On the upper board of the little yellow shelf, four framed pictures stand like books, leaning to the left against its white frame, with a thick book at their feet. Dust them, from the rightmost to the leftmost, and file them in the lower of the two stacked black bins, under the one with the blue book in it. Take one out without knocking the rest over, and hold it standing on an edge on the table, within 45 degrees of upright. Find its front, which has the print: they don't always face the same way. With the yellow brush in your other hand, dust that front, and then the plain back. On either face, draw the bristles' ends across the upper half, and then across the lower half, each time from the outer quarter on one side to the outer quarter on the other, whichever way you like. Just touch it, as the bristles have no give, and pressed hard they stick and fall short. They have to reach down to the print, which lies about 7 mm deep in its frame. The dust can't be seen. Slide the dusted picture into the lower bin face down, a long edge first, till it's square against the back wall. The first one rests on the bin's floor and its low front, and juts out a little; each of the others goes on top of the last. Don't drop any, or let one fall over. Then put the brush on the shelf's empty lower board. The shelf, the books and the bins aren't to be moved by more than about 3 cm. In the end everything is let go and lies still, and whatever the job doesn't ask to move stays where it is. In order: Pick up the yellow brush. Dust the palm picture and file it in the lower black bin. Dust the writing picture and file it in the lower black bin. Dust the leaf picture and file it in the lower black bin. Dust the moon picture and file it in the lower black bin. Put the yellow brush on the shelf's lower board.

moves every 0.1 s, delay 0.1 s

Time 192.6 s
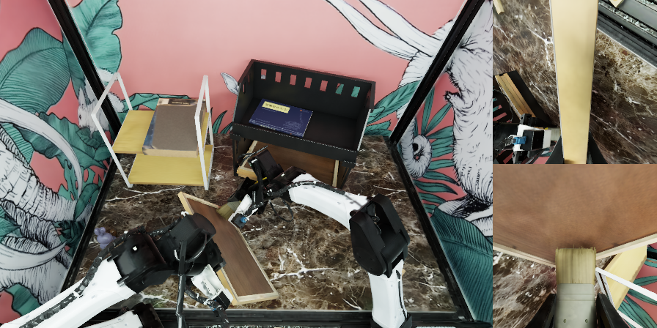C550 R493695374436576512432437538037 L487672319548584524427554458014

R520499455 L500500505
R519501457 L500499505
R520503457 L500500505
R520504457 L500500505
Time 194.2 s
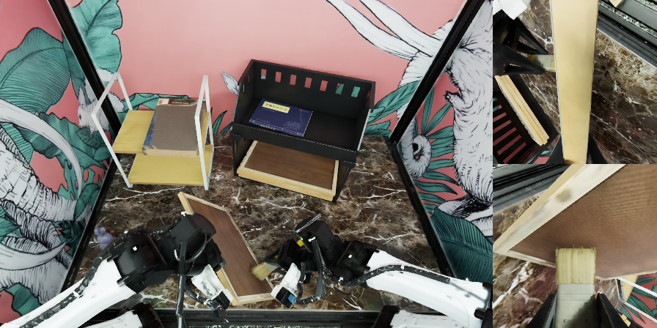C550 R521694327434573516435433536037 L487672319548584524427553458014

R525491501495500497490 L500481505
R530482506496502499490 L500467505
R531474507498503501490 L499454504
R534475501497505502490 L500447508506496497490
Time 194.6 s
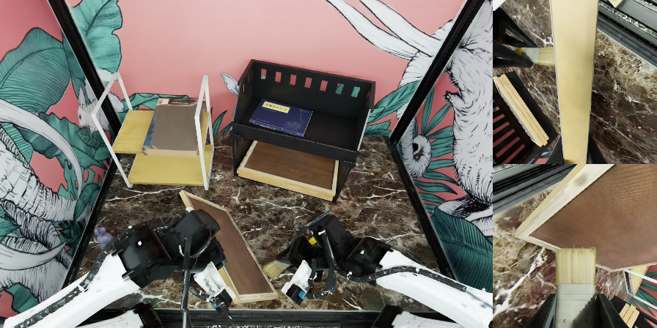C550 R529691329436575516435436541037 L488671320544587522424549457014

R537479497495507501490 L502444513511493494490
R539484494493511501490 L509443524518488490490
R540486493492513501490 L515443534523484487490
R540488493491516502490 L522445542526479485490
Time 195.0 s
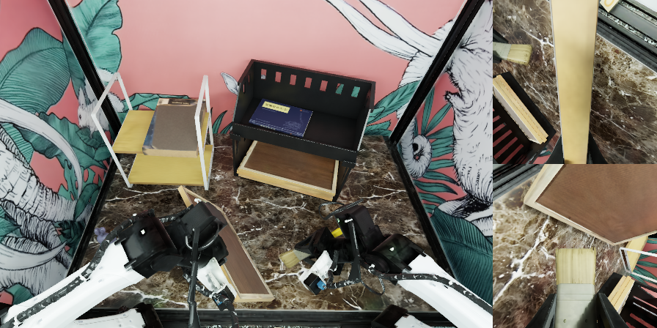C550 R541682332437574524443435550037 L488665319539590521422544455014

R540489494490519503490 L529444548529476481490
R525494492491512503490 L526444544527480480490
R524495493491513503490 L531442545528478476490
R526494495491516504490 L535442545530477474490
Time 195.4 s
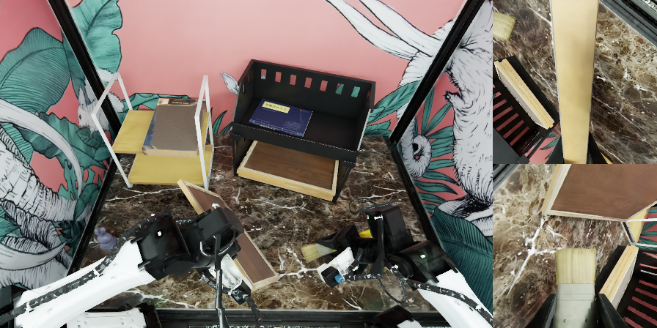C550 R553678333442574534455436562037 L494664324535587536427549453014

R521495497492513504490 L530445539526480476490
R522493498493515505490 L534451538527478474490
R524493498492516506490 L536453538528476472490
R530492501491520507490 L542457537530474470490
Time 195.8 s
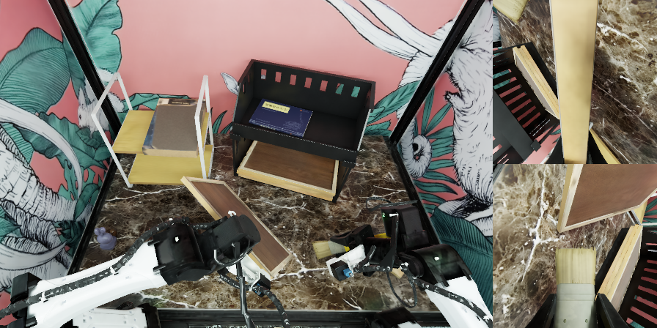C550 R562676334447575540468439572037 L502664329536578551435560453014

R531491502492520507490 L547456536530473467490
R527492500492517508490 L546453536530472464490
R522495499492514508490 L541449534529472463490
R513498498493508507490 L530443531526475465490
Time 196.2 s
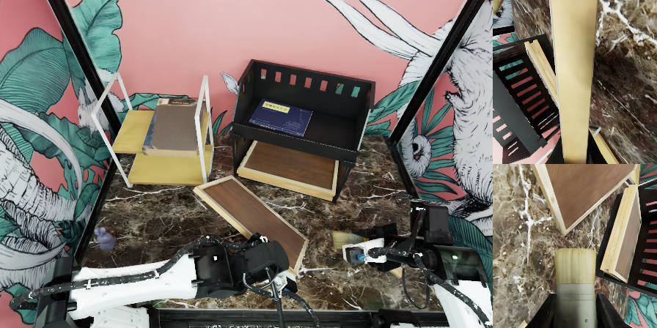C550 R574672337455575549491442581037 L516671331535566566446572457014

R508499498494505506490 L523441528523477467490
R506499498496503506490 L518441526521478469490
R507498499497503506490 L516444524520480471490
R505498499497502505490 L513448521518481473490
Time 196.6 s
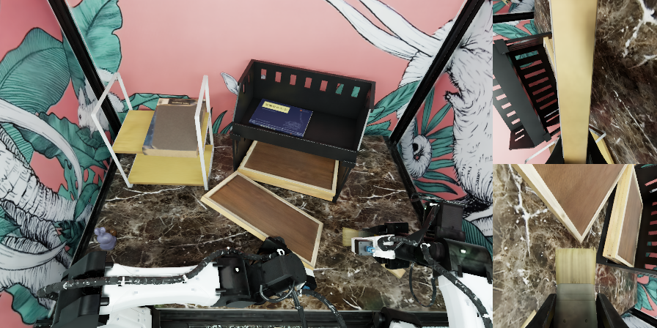C550 R579671337458575550502445584037 L524673334535554577459582460014

R501499498498500505490 L507447519516484475490
R499499498498500505490 L505446518515484476490
R499500498498500505490 L504446517514485477490
R500499499498500505490 L505448517514485478490
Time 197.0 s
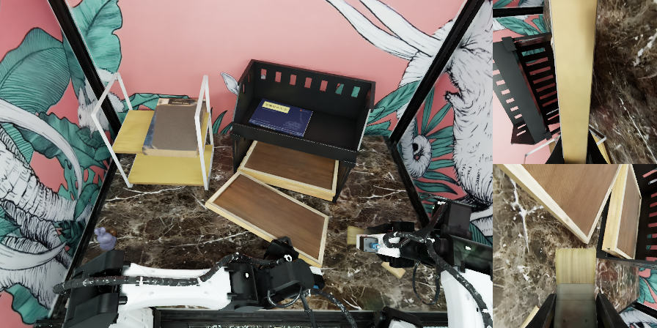C550 R582671338459575551506446584037 L528674335534548581466586463014

R500499499498500505490 L505450516514485479490
R501499499498500505490 L505449516514485478490
R498500498499500504490 L502447516513486479490
R496500498499499504490 L500445516512487479490
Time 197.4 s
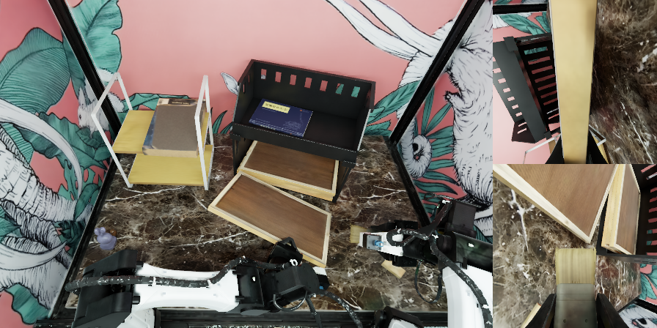C550 R584670338459575552509447584037 L531675335533545583469588464014

R494500497499498504490 L497444516512487480490
R495500497499498504490 L497445515512487481490
R495500497499498504490 L496446515511487481490
R495500498499498504490 L496447515511488482490
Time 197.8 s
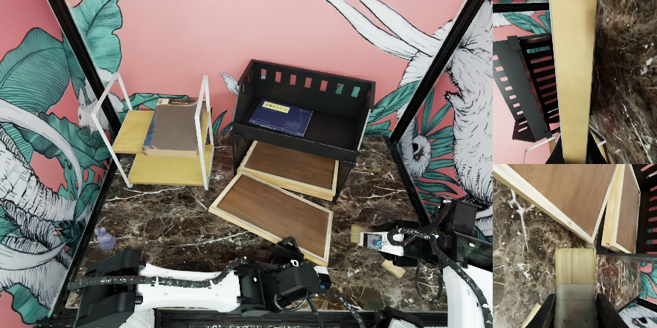C550 R584670338459575551509447584037 L531675335533543584471589465014

R495500498499499503490 L496449514510489483490
R497501499 L496453512509490485490
R498501499 L495460509508492488490
L494473507506493492490
